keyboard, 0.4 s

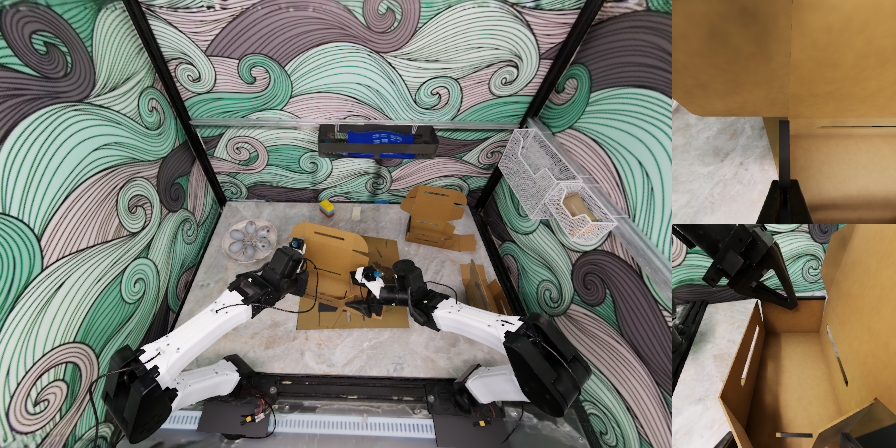R 43 739 372, -88 40 25, 28 2 96, 70. L -116 714 419, 19 74 64, 96 1 -29, 6. Camera 882, -1 76 65, 100 1 0

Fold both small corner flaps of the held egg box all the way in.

R> a4 r2 w1 x16 L> a1 r1 w1 x4
